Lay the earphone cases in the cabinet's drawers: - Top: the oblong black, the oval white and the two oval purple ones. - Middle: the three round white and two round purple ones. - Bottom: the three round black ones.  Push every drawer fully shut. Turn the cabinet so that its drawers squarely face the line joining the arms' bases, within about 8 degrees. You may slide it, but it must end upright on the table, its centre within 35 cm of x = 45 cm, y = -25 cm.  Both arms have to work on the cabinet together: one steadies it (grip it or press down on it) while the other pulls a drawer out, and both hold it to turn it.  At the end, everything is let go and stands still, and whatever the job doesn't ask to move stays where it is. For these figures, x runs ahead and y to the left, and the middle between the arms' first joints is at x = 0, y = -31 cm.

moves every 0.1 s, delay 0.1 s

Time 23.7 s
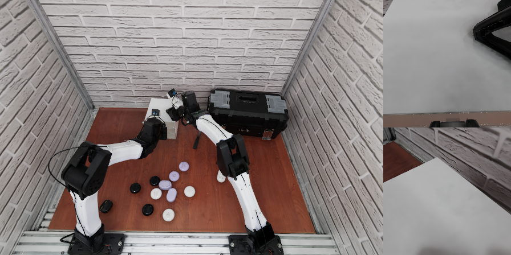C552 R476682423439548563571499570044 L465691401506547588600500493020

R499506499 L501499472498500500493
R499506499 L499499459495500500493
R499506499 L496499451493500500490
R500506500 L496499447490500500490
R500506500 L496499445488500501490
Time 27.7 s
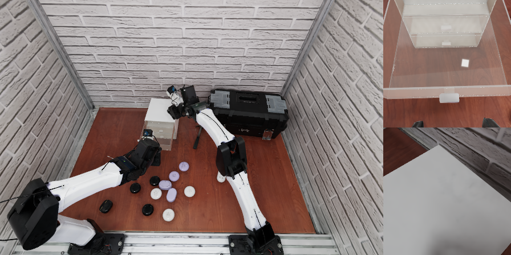C552 R478679420443559556572503570044 L462685359506565576600499493045

R495469508510500506500 L499503498
R497473506508500504500 L499502498
R498480504506500503500
R499485502504500502500
R500489500
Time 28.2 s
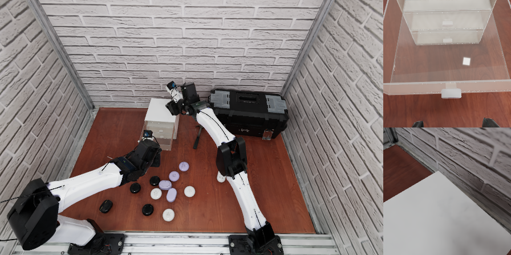C552 R477672423440551561571501570044 L461686358505565575600500493045

R500495500
hold
R500505499
R501506499
R501506500
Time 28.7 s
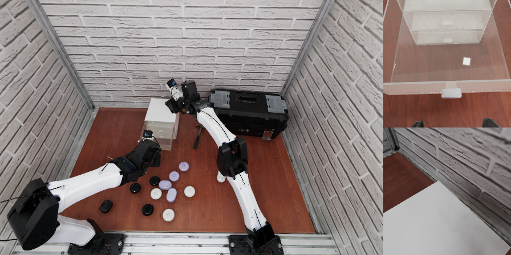C552 R477669423439549562571500570044 L462686358505565575600500493045

R501506500
R500506499
R500506499
R500506499
R501506500
R501506500 L502501497
R500506499 L504503494498500500500
R500505499 L509507485496500500500
R500505499 L511511478494500500500
R501505500 L513514471492499500500
R500505500 L513516468491499500500
R500504500 L512518467490498500500
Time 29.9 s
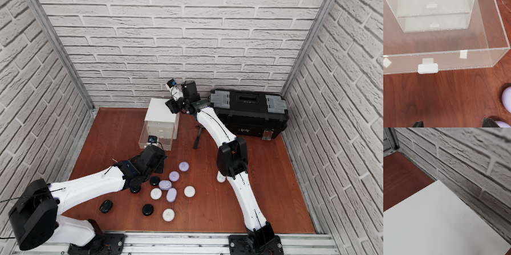C552 R477669423439550562571500570044 L468690349508570571599501488045

R500504500 L511518467490497501500
R500504500 L511519467490497501506
R500503500 L511520467490497502506
L512521468489496502505
L512521468489496502500
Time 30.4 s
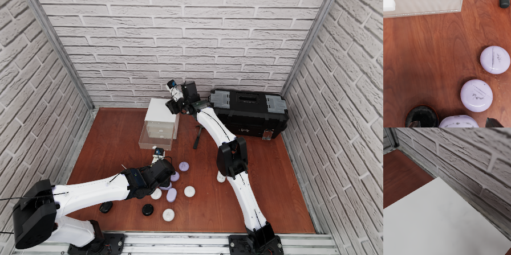C552 R477670423439550562571500570044 L474696335509578562599500486051

L513518470490496502500
L512515473491496501500
L510513479492496501500
L508511483493497501500
L506510485493497501500
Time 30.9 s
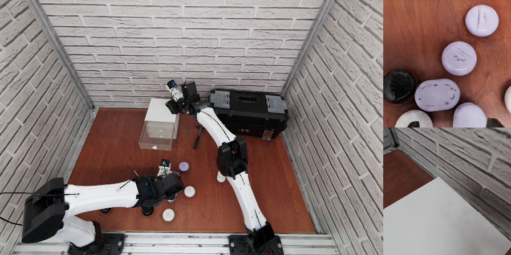C552 R477670423439550562571500570044 L478701325507583556599500486052

L507509486493498501500
L506509488494498501500
L506509489494498501500
L504508491495498501500
L505507492495498501500
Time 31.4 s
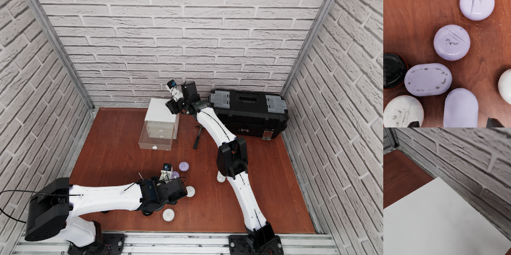C552 R477670423439550562571500570044 L480702320507585553599500487052

L505507492495499501500
L505507492495499501500
L504506493496499502500
L503505495496499502500
L502505497497499502500
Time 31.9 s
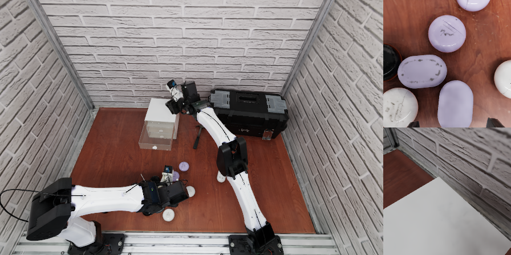C552 R477670423439550562571500570044 L481703318507586551599499487052

L501505498497498502500
L501505498497499502500
L501504498497499502500
L501504498497499501500
L500502499
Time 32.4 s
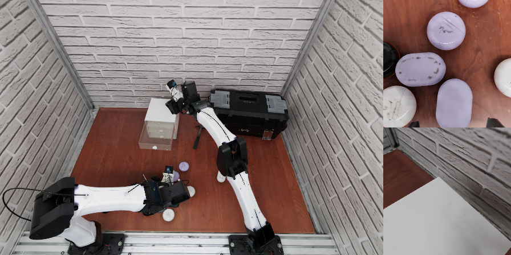C552 R477670423439550562571500570044 L482704318506587550599500488052

hold
hold
hold
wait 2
L501503502501500500505
L501506502501500500505
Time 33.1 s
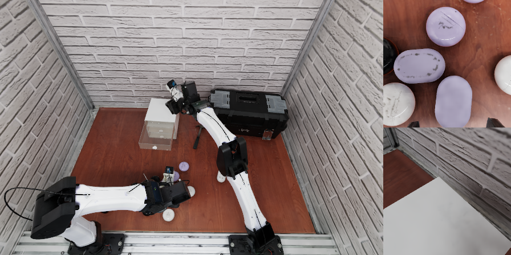C552 R477670423439550562571500570044 L482704317506587548599501488054

L503515505501500500508
L503521508501499499506
L502519507
L500519506
L500516505
